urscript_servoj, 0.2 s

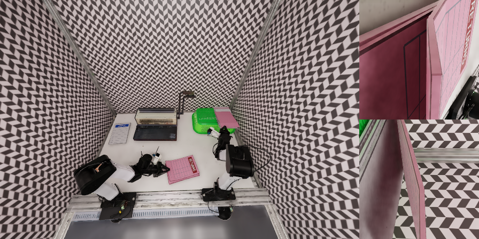R joints -12 93 23 66 11 -90, 399 -421 161, 92 -39 -6, 6 -1 100, 2. L joints -47 91 15 41 32 -74, 152 7 42, 8 -88 -47, 12 -46 88, 2. Camera -126 -61 883, 65 -3 -76, -5 -100 0
servoj([-0.2058, 1.6215, 0.4098, 1.1603, 0.1935, -1.5700]) # right
rq_move(248) # right
servoj([-0.8278, 1.5840, 0.2694, 0.7165, 0.5650, -1.2874]) # left
rq_move(248) # left

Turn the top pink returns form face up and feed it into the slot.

servoj([-0.2066, 1.6215, 0.4105, 1.1597, 0.1935, -1.5700]) # right
rq_move(255) # right
servoj([-0.8369, 1.5771, 0.2666, 0.6948, 0.5775, -1.2864]) # left
rq_move(255) # left
